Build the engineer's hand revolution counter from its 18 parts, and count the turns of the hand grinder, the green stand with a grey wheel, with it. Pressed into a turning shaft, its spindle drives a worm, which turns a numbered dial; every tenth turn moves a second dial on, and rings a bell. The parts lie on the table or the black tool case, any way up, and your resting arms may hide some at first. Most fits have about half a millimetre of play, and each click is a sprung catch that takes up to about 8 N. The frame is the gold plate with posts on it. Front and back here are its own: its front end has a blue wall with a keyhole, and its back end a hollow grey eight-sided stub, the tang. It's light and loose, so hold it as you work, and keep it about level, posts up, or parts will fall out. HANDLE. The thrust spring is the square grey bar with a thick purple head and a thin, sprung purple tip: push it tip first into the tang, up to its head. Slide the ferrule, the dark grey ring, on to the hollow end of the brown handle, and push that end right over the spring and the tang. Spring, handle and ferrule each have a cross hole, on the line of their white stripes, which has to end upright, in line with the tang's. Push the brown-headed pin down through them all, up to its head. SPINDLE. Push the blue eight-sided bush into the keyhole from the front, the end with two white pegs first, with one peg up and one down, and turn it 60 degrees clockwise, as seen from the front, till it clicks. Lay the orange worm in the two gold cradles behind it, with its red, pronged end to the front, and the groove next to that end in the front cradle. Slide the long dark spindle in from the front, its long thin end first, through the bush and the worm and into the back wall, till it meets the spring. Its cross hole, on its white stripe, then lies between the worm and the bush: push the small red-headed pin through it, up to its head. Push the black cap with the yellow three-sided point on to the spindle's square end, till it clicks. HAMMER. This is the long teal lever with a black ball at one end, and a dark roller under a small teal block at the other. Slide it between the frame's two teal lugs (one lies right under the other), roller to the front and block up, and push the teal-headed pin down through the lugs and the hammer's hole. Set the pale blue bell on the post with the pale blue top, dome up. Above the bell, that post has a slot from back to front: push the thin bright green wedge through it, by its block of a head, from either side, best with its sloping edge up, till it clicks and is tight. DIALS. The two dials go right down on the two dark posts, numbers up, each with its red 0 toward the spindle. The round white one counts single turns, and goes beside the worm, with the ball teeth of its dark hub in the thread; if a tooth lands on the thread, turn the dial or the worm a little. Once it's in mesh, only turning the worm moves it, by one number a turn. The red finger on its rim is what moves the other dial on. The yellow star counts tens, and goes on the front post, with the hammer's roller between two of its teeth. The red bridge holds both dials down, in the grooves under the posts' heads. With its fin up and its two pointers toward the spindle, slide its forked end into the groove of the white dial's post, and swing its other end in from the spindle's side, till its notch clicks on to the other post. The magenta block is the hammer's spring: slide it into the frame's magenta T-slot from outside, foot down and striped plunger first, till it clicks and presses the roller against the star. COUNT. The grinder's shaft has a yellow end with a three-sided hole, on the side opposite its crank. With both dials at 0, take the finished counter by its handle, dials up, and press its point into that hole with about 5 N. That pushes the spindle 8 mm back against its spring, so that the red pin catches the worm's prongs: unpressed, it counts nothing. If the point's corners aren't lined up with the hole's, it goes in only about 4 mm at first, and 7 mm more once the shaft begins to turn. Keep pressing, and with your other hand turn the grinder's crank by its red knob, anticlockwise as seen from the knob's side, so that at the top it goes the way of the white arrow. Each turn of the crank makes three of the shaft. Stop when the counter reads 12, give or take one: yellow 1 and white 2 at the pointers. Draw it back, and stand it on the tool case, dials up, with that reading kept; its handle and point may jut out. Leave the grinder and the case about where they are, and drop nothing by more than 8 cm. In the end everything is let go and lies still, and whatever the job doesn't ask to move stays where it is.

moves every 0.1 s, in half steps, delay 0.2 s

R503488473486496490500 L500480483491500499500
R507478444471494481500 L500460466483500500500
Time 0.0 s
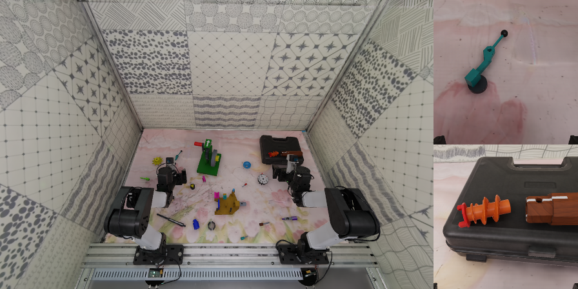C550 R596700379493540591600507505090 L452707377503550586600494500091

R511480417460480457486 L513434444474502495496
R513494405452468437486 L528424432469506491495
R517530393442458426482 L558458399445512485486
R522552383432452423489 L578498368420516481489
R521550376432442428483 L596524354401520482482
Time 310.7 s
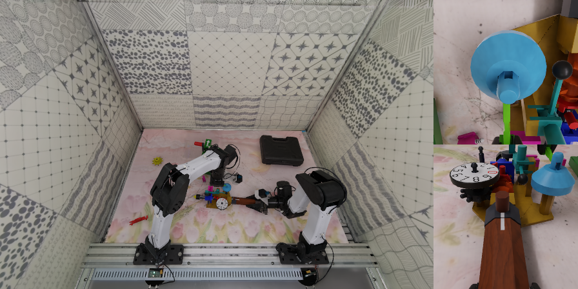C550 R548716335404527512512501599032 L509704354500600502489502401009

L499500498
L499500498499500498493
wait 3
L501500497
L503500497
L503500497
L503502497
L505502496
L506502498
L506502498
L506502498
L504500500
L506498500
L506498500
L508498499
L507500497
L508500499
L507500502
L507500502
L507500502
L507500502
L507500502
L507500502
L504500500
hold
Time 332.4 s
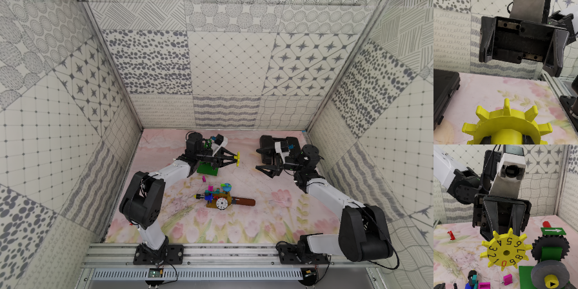C550 R551650356402500518518501598079 L530655361600504492492485401024

L503460490522508490490
L502464493520506490490
L502464493518506491490
L502466493516504492490
L502470495515504494490
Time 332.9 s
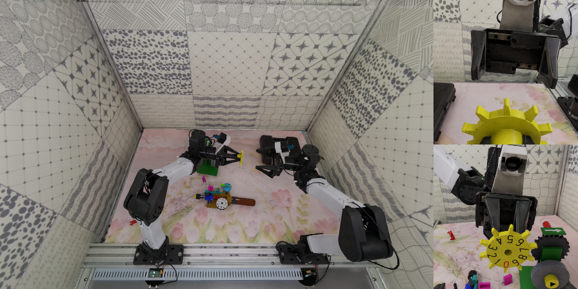C550 R551650356402500518518501598079 L532652361599501487487491401024

L502478495511502496490
L500484496507502497490
L499492496
L499496498
L499496498
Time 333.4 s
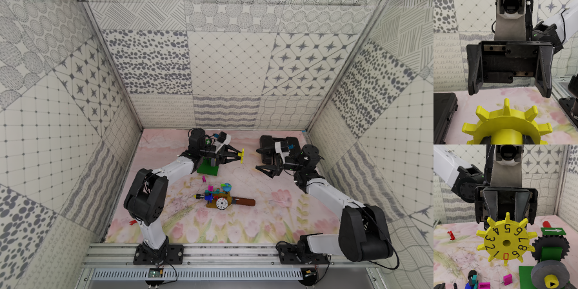C550 R551650356402500518518501598079 L533649360599500484484498401024

L500496500
L500496500
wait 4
R496500501475500503500 L500498500524498495490
R494500502452500508500 L500498500550498492490
R491500504430500512500 L500500500570498488490
R491500504417502512500 L500500500582498486490
R490500508413502514500 L500502500586498484490
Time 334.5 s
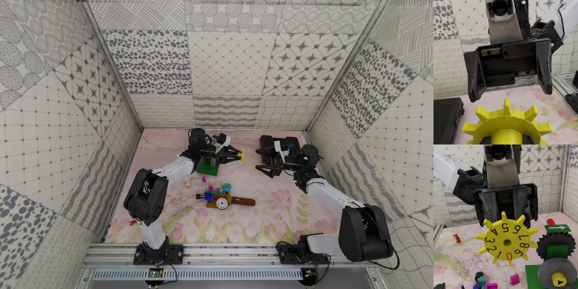C550 R550650356401500517517513598079 L533648360599499484484511402024

R491498510411504513500 L500502500589498486490
R492500512415504513500 L500502500584498485490
R492502512421504511500 L500504500579498487490
R493504511431504509500 L500504500567498490490
R495502510439502508500 L500504500558498491490
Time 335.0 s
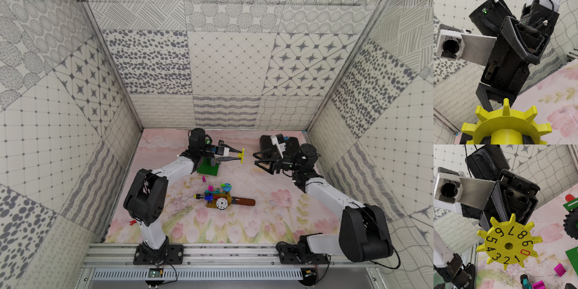C550 R548649355401501516514558580079 L533648360599499483487559420024

R495504510447502507500 L501506502548498492490
R495504510453502507500 L501506502540498493490
R495504510458504507500 L501506502536500495490
R495502510460504507500 L501506502535498495490
R497500510472504504500 L501506502525500497490
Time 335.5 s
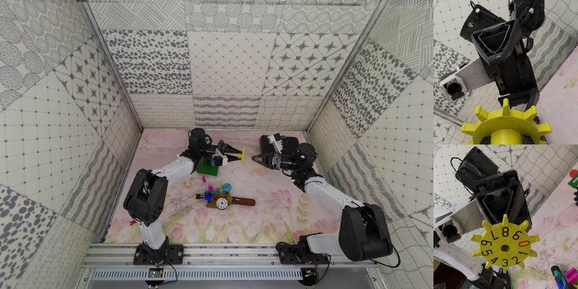C550 R547649356401502516511582557079 L533647359599498483492584446024

R499500509484502502500 L501508502513500499490
R501500508492502501500 L499508503
R501502508 L501510502
R500502506 L500510500
R500502506 L498510501494500502490
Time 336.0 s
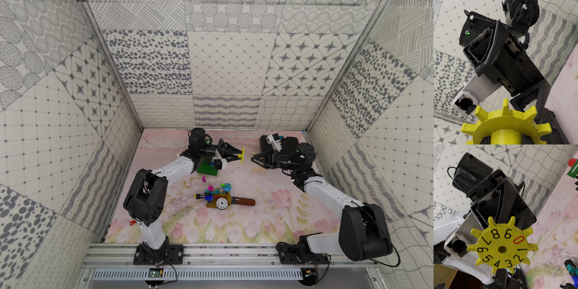C550 R546649356401502516509589545079 L533647359598498483494591459024

R500502506 L501510502494500502490
R500500504 L500508500
L500508500
L501508502
L500506500
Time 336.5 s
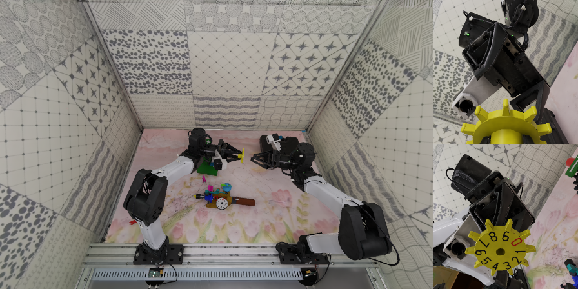C550 R546649357401502517509590543079 L533647359598499483494591459024

L501506502
L500506500
L501506502
L500506500
L500506500
L500506500
L500506500
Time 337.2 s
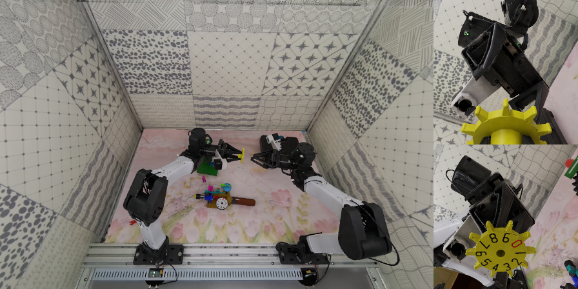C550 R546649357402502517510590543079 L533647359598499483494590458024

L500506500
L500504500
L500504500
L500504500
L500504500
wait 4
R484500502503500501510
R469498503504502500510
R470496505504502500506
R474496510
R480496514504506500500
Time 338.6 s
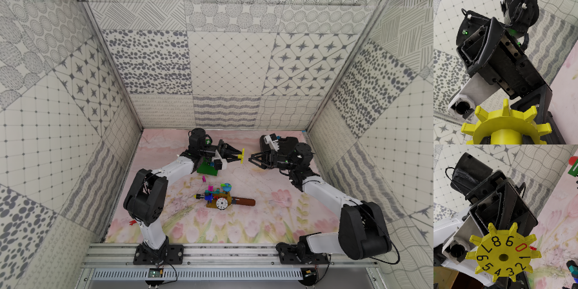C550 R543649356401502516509590544089 L533648359598499483493590458024

R478500515
R479500512
R487498511
R489498511
R488498509
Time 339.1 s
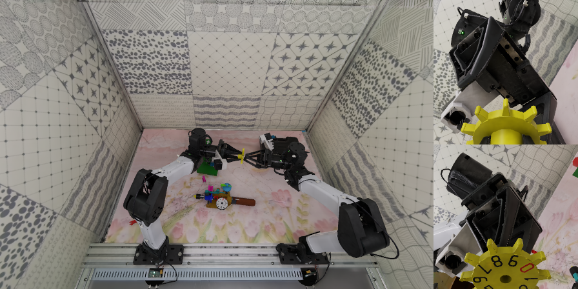C550 R538649357401503517510590543089 L533648359598499483493590457024

R484498508
R488496507
R495496508
R498496507
R500498506
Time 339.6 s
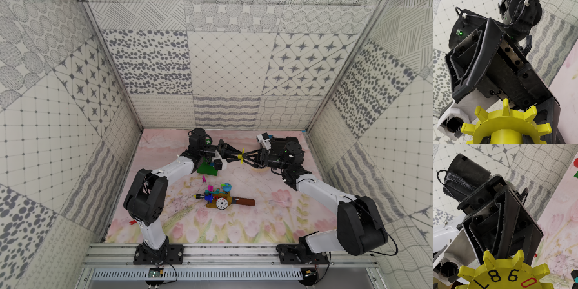C550 R536649358402503517510590543089 L533648359598499483493590457024

R500498504
R500498504
R500498504
hold
hold
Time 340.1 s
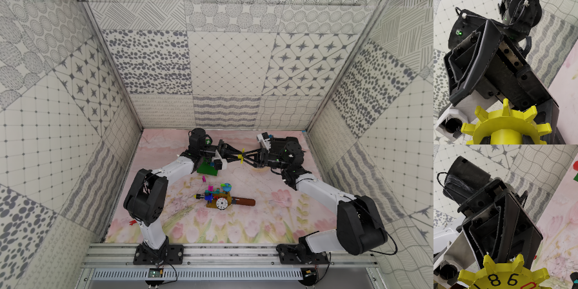C550 R535649358402502518510589544089 L533648359598499483493590457024

R500498500502500499460
R500498500500500500460
R500500500500500500460
R502500499500498500460
R502500499500498500460
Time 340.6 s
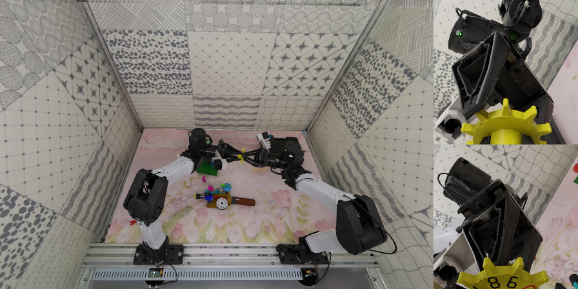C550 R535649359402502518510589545065 L533648359598499483493590458024

R500500500500498500460
hold
hold
hold
hold
L500500500500500500514
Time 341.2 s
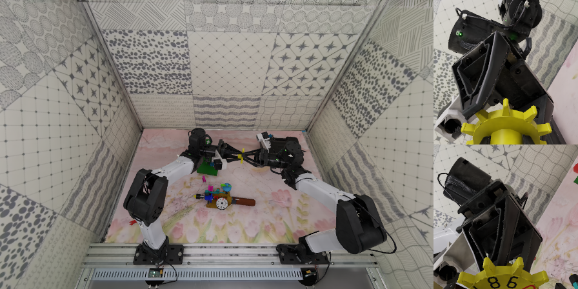C550 R535649359402502518510589545065 L533648359598499483494590458024

L500500500500500500512
L500500500500500500510
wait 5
L477502502
L455502506498500501500
L436508505484492504500
L422506504472482504500
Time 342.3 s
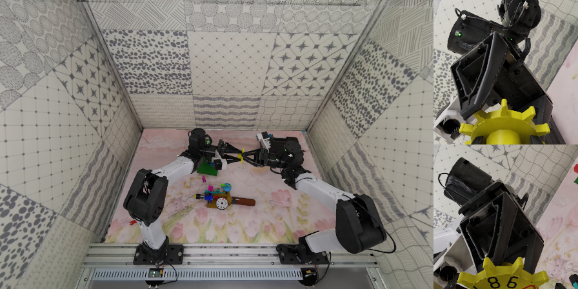C550 R535649359402502518510589545065 L532648359598499482493590457035

L423512489450470508500
L429508478439462508500
R477554483483512472490 L431508477433454509500
R453608467464520445490 L432512483428450508500
R436634443461518419490 L425524488419444507500
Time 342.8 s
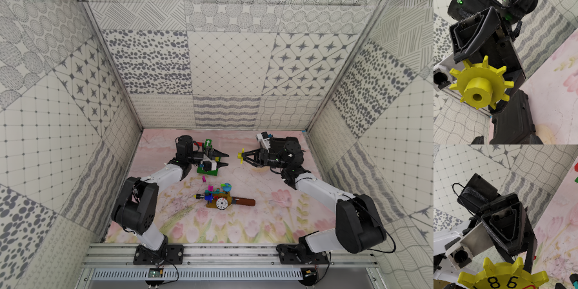C550 R535650359402503518511589545065 L519655358600502497496575434035

R440636433465510402490 L420534488413440507500
R456630440477502393490 L416540483410436504500
R470630443483494387490 L416542481409434503500
R480638448488484385490 L414548477409432498500
R489636444493476385490 L414552477409432496500
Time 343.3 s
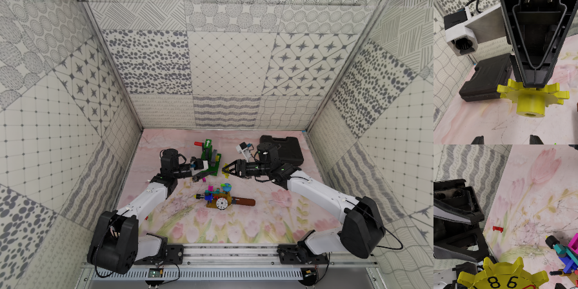C550 R517663347412546515548581533065 L504660352595513527521536409035

R499616447498470394490 L411556474409430492500
R505598451501468401490 L410556472411428491500
R513580456503468413490 L411556470412426488500
R517570461504468421490 L413556467414426488500
R524560463503470430490 L412558465417424484495
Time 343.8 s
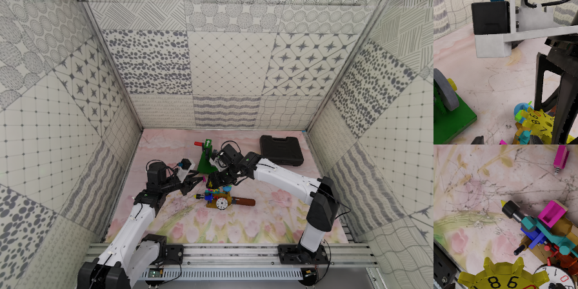C550 R504680340450587503577543547065 L488668346579532552558489419035

R524552467502472437490 L411556463419422484495
R527546470502474444490 L410550461425422482500
R529542474502478448490 L410544461429420482500
R529538476501480452490 L410534461433420483500
R528534477501482457490 L412528461438418483500
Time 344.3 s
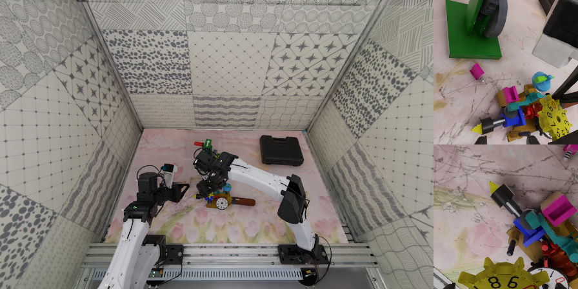C550 R498687335478597501576517563065 L472678339555555563582452469031

R526534479500484461490 L412526461442418483500
R525536482499486464490 L414526460445416485500
R525540486499490470490 L414526460445416485500
R525542488499494475490 L412526461446414486500
R532544488498496477490 L410528459448412488500
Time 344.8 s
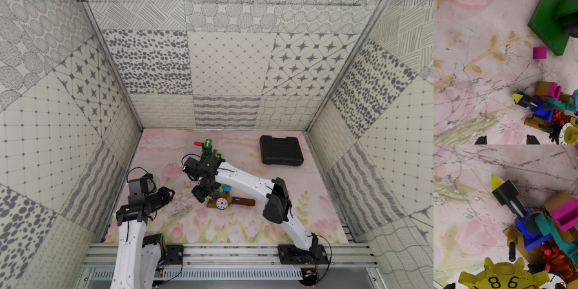C550 R495691333491600503570504572065 L455686332531576558575444534031

R534546487496498478490 L411528457449412489500
R532542488495498481490 L411526457452412493500
R526530490496498484490 L409526458453412494500
R525522493497500486490 L412524459456416497500
R527520492496500484490 L414522460459418499500
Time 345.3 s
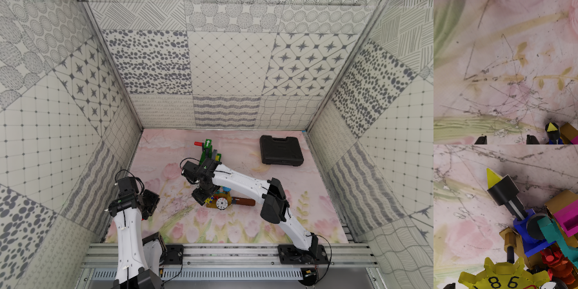C550 R496696333495600502568502573065 L439694324512592539536460584031

R528518489496500484490 L424514465465430503500
R528518489496500484490 L433510470469440503500
R526518490496500484490 L445504474474450506500
R521514492498500488490 L452500475479458506500
R515510494499500492490 L457498478481464507500
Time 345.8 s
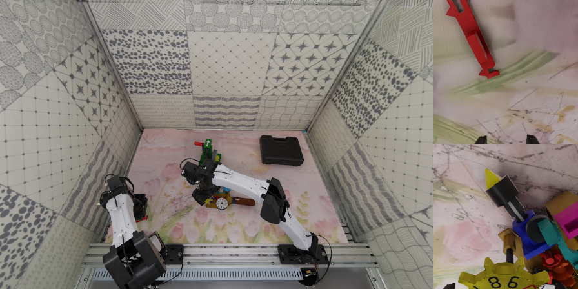C550 R496697333497600502568501573065 L426701318505599515492485599031

R507506497 L460500479481466507500
R503502497 L462500480483468506500
L462498480483470506500
L469494486489478506500
L477490490494488507500
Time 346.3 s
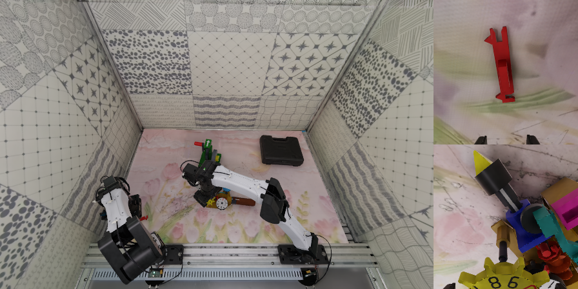C550 R499698332502600501568498573065 L420704315503600504472497596031

L485486493496494506500
L487486494496496506500
L487486494498496505500
L488488492498496505500
L493490492
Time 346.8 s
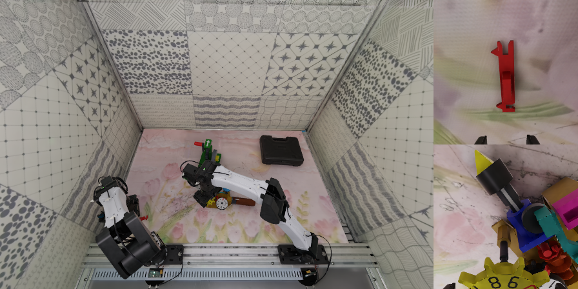C550 R499698332502600501568498573065 L418704315502600501466499594031

L497492493
L500494496
L501496497
hold
hold
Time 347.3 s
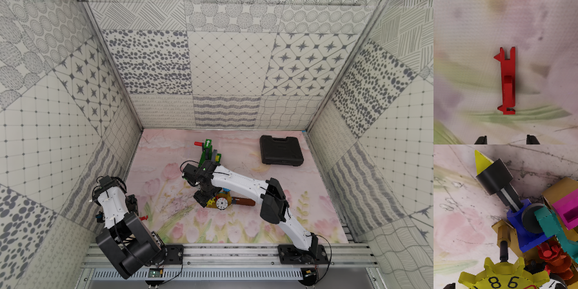C550 R499698332502600501568498573065 L417703314500600500465500594031

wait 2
R498502501
R498504501
R498508501
R498510501
R500512500
R500510500
R500508500
R498504501
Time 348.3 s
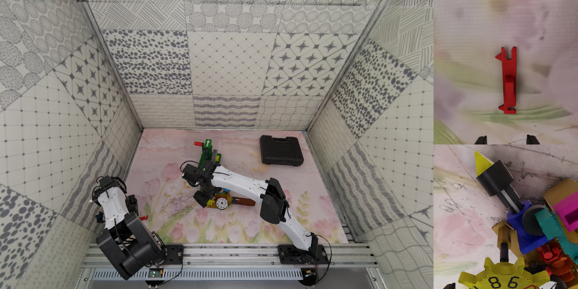C550 R499699332502600501568498573065 L417703314500600500465500594031

R500504500
hold
hold
hold
hold
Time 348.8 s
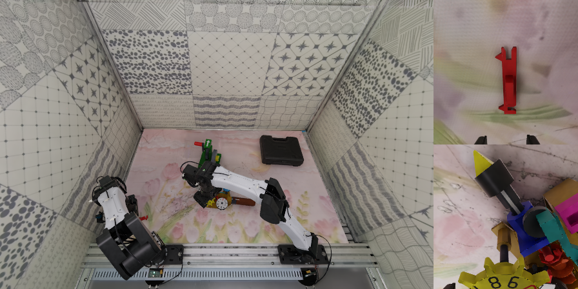C550 R499700332502600501568498573065 L417703314500600500465500594031

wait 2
R500500500
R498502501502500499490
R498504501
R498506501
R498508501
R500510500
R498512501
R498516501
R498514501
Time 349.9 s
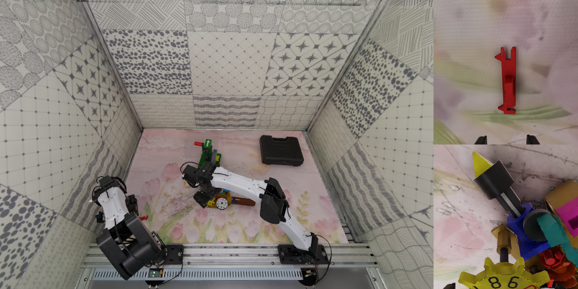C550 R499701332502600502568498573065 L417703314500600500465500594031

R498514501
R498516501
R498512501
R498512501
R498512501
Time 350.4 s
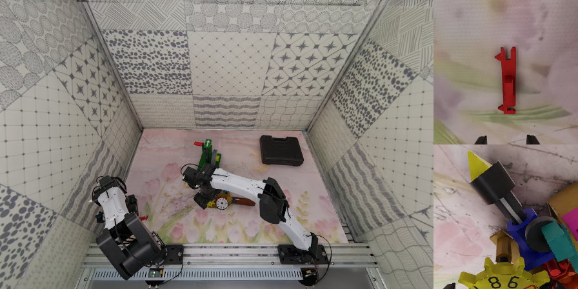C550 R499704332502600501568497573065 L417703314500600500465500594031

R498510501
R498510501
R496512501
R498510501
R498506501
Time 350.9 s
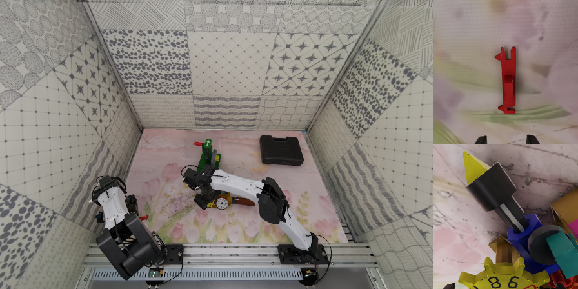C550 R499707332502600501568497573065 L417703314500600500465500594031

R498504501
R498504501
R498504501
R498504501
R500500500
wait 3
R500500500500500500515
R500500500500500500515
R500500500500500500514
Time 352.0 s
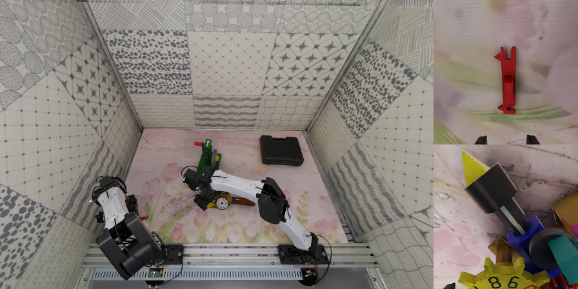C550 R499708332502600502568497573066 L417703314500600500465500594031

hold
R500496500
R500496500
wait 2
R507474495499500496500
R514450492498500494500
R502422495497498499500
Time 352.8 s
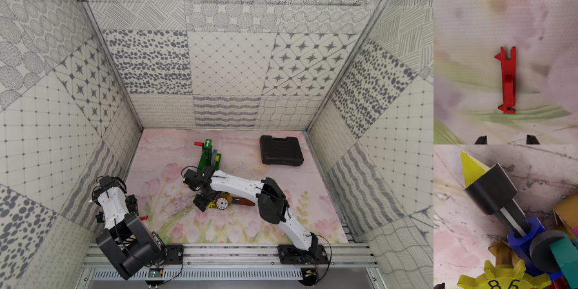C550 R499708332502600502568497573079 L417703314500600500465500594031

R493410494497496503500
R514416497488484526492
R542436497480472542492
R590468496478458560490
R600458522489454590494
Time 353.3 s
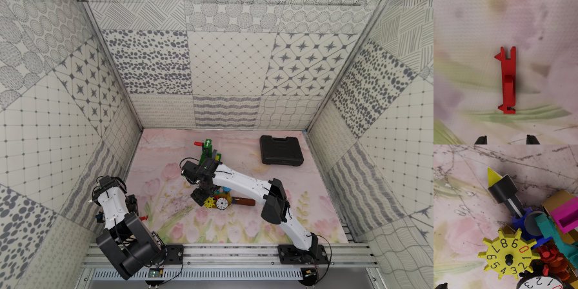C550 R499694331496600501565502576074 L417703314500600500465500594031

R601462528509448608492
R589466526527444616495
R577476522549442612495
R576478520565444608500
R576478520577452597500
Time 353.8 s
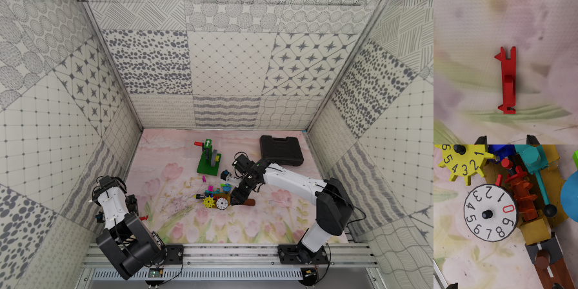C550 R532696331458590488544532584061 L417703314500600500465500594031

R577478522587458589500
R561488520583466571500
R549496518575472557500
R522504513556478541500
R506512511540484527500
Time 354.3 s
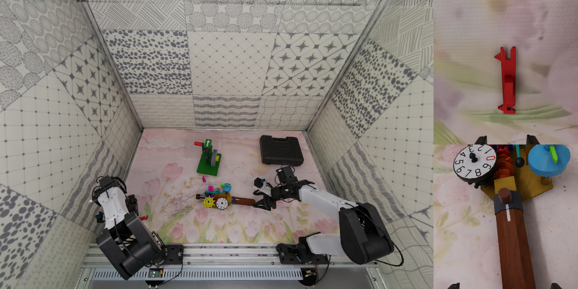C550 R555703333423564506521515597060 L417703314500600500465500594031

R493522505522486519500
R493528498512490515500
R494514500509494514500
R494498500509496514500
R493486505509496514500
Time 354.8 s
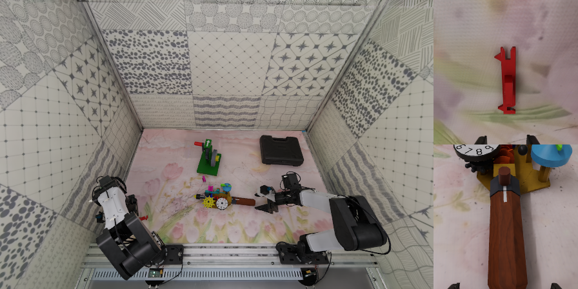C550 R558710333417556510513503599060 L417703314500600500465500594031

R494484502507496512500
R496486500504496511500
R495486498502496512500
R495488498502496510500
R497492497500498506500
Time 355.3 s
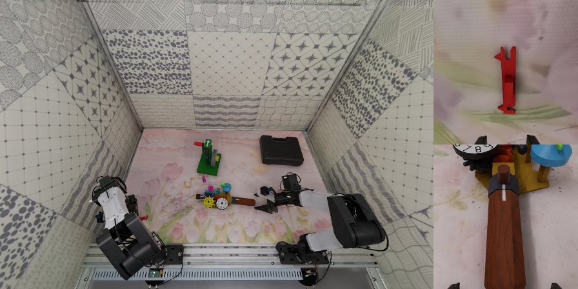C550 R558710334416554511513500599060 L417703314500600500465500594031

R499498496
hold
hold
hold
hold
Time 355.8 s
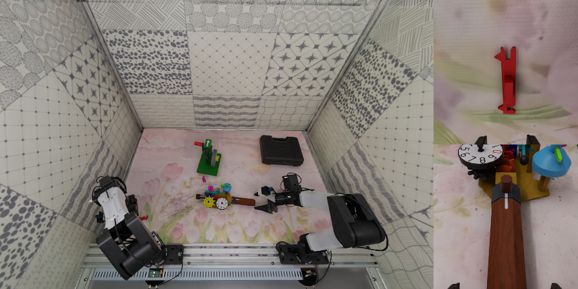C550 R557709334414550510512500599060 L417703314500600500465500594031

hold
R480508503 L495522498500500500495
R460514509 L488542496501500502495
R463514510 L492542495
R464518514 L494548496
R469518520501506497500 L494544500
R469520520501506497500 L496546500
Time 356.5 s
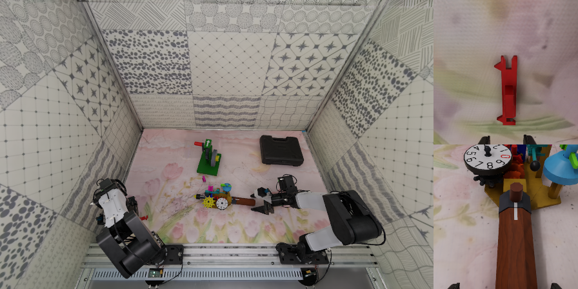C550 R552711333413549508509501600060 L416707313499600501463499593027

R472518517500506496500 L497542499
R477514519503508497500 L499536498
R481510518505508496500 L499532498
R485512516503506497500 L500528496
R484510515504506494500 L500526496
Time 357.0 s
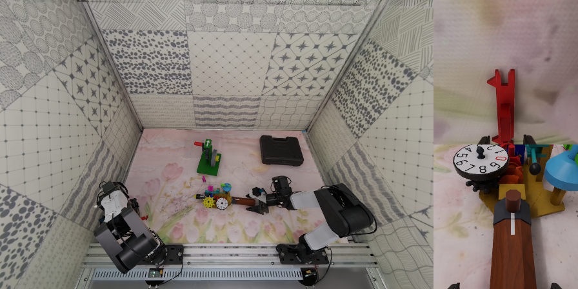C550 R547714334413549508510502600060 L415713314499600501463498593027

R484512515502506495500 L502528495
R482512513503504497500 L503528492
R489510515503506497500 L503524492
R494506513503506497500 L503518492
R496502512505506496500 L503514492
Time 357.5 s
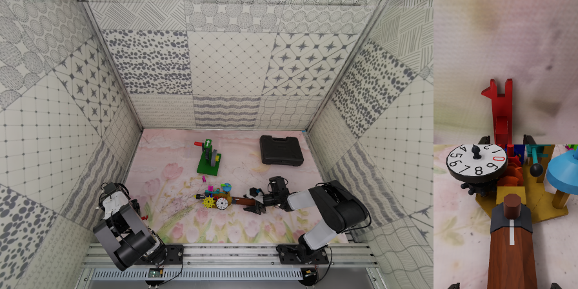C550 R544716334413549508510502599060 L415716314498600502463498593027

R497502510504504494500 L505512492
R497504510502504495500 L507512489
R497502510502504495500 L507514489496502495500
R497502508 L505510492
R498500507 L504506494
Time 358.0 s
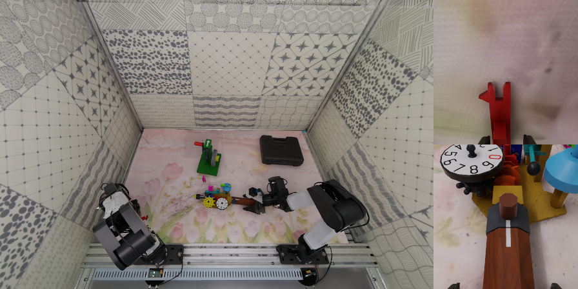C550 R544716335414550509511501599060 L415717314498600502464497593027

R498496507
R498496507
R498494505
R498494505
R497494503
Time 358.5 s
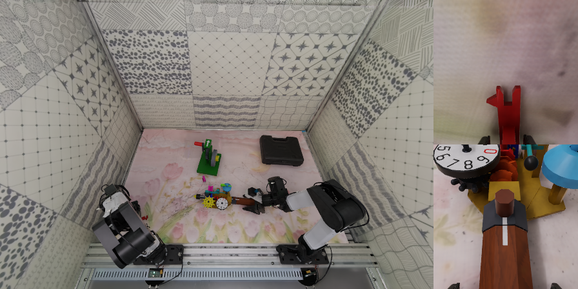C550 R544717335415551510513501599060 L415718313500600501464499593027

R499494503
R498496501
hold
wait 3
R500498500501498502460 L500500500501500502474
R500498500501498502460 L500500500501500502474
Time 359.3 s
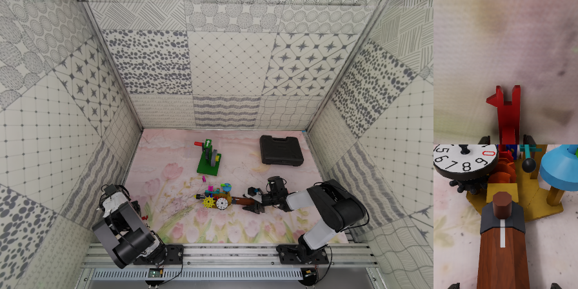C550 R544717336415551511513501599060 L415718313500600501464499593027

R500498500501498502460 L498500501501500502491
R500500500501498502468 L498500501498500501495
R500500500501498502468 L498500501498500501495
R499500498501498502468 L498500501500500500495
R499500498
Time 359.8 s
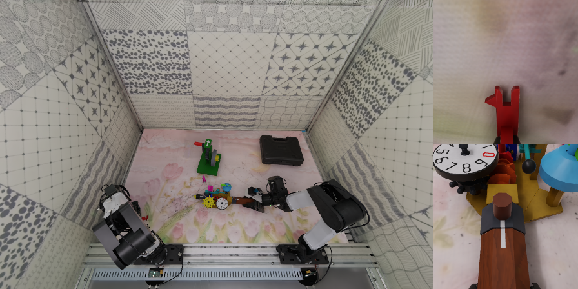C550 R544716336415551511513500599032 L415718313500600501464499593007

hold
hold
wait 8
L511476496497510499494
L522452491496520495494
L544444498497550497494
